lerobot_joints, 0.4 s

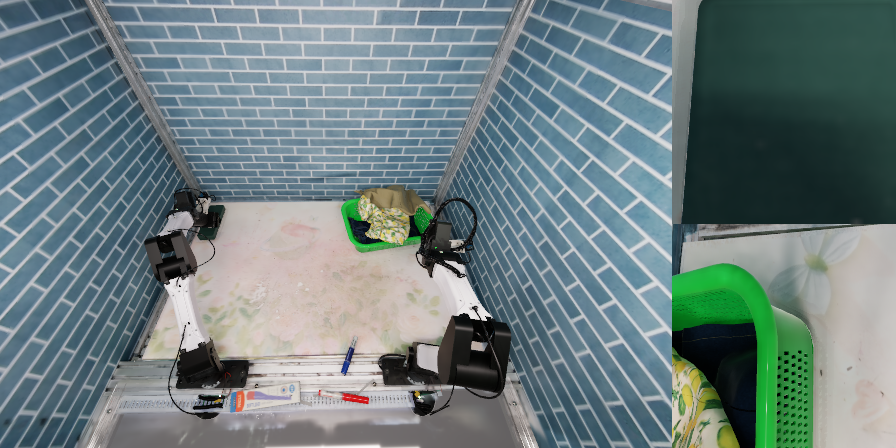R joints -10 73 50 -19 13 74, 359 -401 176, 68 -34 -65, -73 -15 -67, 55. L joints 21 148 125 -30 12 16, 605 492 26, 61 1 -79, 1 -100 0, 68. Camera -142 -50 879, 65 -2 -76, -2 -100 1
{"right_j1.pos": -9.5, "right_j2.pos": 73.1, "right_j3.pos": 50.3, "right_j4.pos": -18.9, "right_j5.pos": 12.8, "right_j6.pos": 73.9, "right_grip.pos": 59, "left_j1.pos": 20.7, "left_j2.pos": 148.5, "left_j3.pos": 125.0, "left_j4.pos": -30.1, "left_j5.pos": 11.7, "left_j6.pos": 16.1, "left_grip.pos": 72}

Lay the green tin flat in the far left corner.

{"right_j1.pos": -9.5, "right_j2.pos": 73.1, "right_j3.pos": 50.3, "right_j4.pos": -18.9, "right_j5.pos": 12.8, "right_j6.pos": 73.9, "right_grip.pos": 58, "left_j1.pos": 20.8, "left_j2.pos": 149.0, "left_j3.pos": 124.2, "left_j4.pos": -27.4, "left_j5.pos": 12.9, "left_j6.pos": 15.9, "left_grip.pos": 29}
